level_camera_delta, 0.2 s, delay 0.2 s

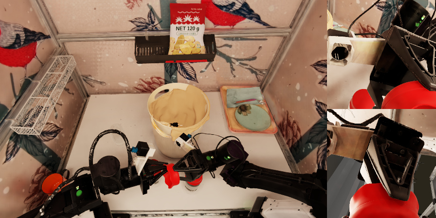R 23 560 216, -92 -17 -36, -19 98 2, 64. L -7 562 232, 93 18 33, 37 -29 -88, 8. Camera 876, -2 77 64, 100 2 0

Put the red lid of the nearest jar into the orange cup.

R500500501501501501522 L499500501500499500492
